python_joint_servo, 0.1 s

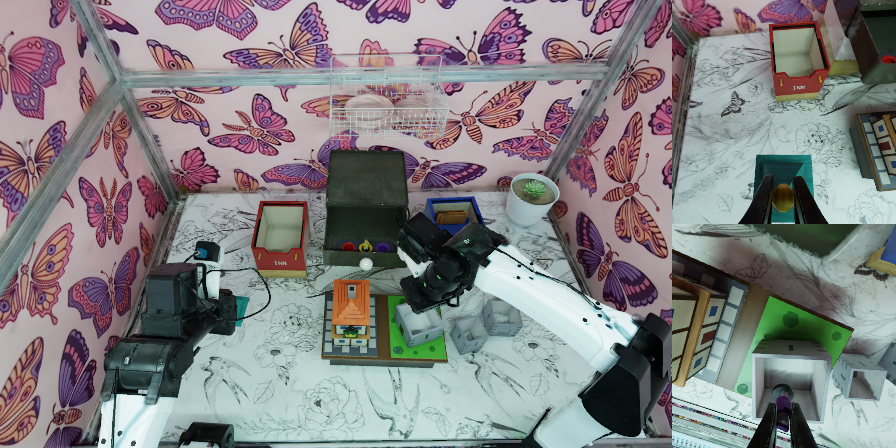R joints 42 92 87 -73 4 21, 258 -92 197, 20 9 -98, 36 -93 -2, 11. L joints -4 44 58 -56 2 3, 233 281 274, 74 -9 -66, -13 -99 -1, 13. Camera -123 71 906, 64 0 -77, -1 -100 -1
right.servo_j([0.730, 1.614, 1.526, -1.267, 0.075, 0.359])
right.gripper.move(0.011)
left.servo_j([-0.071, 0.759, 1.018, -0.985, 0.031, 0.054])
left.gripper.move(0.013)

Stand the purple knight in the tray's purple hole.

right.servo_j([0.711, 1.705, 1.701, -1.305, 0.086, 0.301])
right.gripper.move(0.000)
left.gripper.move(0.007)
